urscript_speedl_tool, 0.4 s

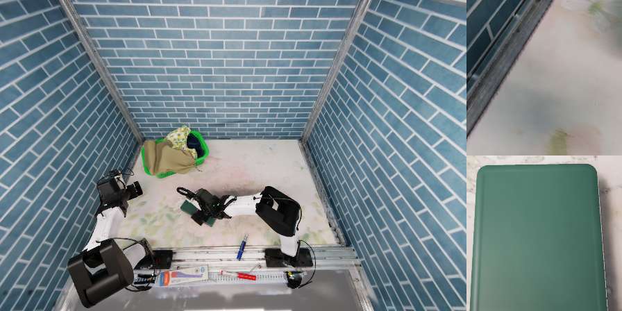R -160 835 351, -54 79 29, 47 0 88, 94. L -505 747 417, -34 63 70, 90 0 43, 94. Camera 879, 1 76 65, 100 -1 0

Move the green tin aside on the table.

speedl(in_tool([-0.013, -0.001, 0.026, 0.00, 0.00, 0.00]), a=5) # right
rq_move(0) # right
speedl(in_tool([-0.001, 0.000, 0.001, 0.00, 0.00, 0.00]), a=5) # left
rq_move(0) # left
